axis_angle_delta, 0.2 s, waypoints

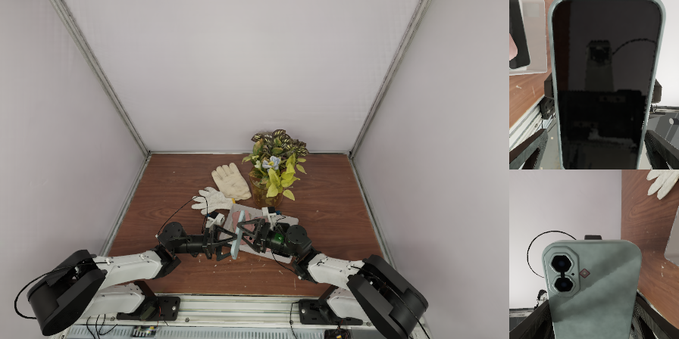R 203 -14 196, 30 95 -3, -2 -2 -100, 74. L 159 12 194, 3 -100 -2, 2 -2 100, 94. Camera -111 -77 880, 65 3 -76, 2 -100 -2

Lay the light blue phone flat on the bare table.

right rotation: 0.70 -0.72 -0.04 0.1; gripper: 3.3
left position: 0.4 -0.2 0.4; rotation: -0.34 -0.73 0.59 1.2
